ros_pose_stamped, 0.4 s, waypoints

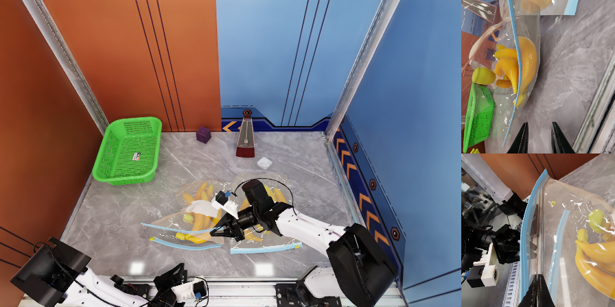R 152 -9 162, -26 91 -33, 84 4 -55, 2. L 66 96 71, 83 -26 -48, -55 -28 -79, 24. Camera -132 -63 880, 65 0 -76, 0 -100 0
right_pose: {position: {x: 0.1524, y: -0.0090, z: 0.1619}, orientation: {x: -0.666, y: -0.472, z: -0.191, w: 0.544}}
right_gripper: {position: 0.0016}
left_pose: {position: {x: 0.0658, y: 0.0956, z: 0.0713}, orientation: {x: -0.651, y: 0.563, z: -0.466, w: 0.202}}
left_gripper: {position: 0.0243}

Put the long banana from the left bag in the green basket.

right_pose: {position: {x: 0.1540, y: -0.0159, z: 0.1643}, orientation: {x: -0.657, y: -0.411, z: -0.138, w: 0.617}}
right_gripper: {position: 0.0000}
left_pose: {position: {x: 0.0887, y: 0.1077, z: 0.0704}, orientation: {x: -0.648, y: 0.534, z: -0.489, w: 0.234}}
left_gripper: {position: 0.0234}
